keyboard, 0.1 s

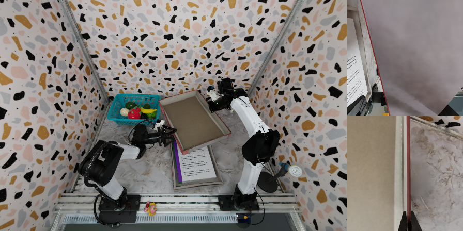R 245 634 603, -19 86 47, 92 -1 38, 5. L 20 668 429, 98 1 19, 0 -100 3, 80. Camera 862, 2 76 65, 100 -2 0

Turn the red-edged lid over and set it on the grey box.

R> x5 L> d1 x14
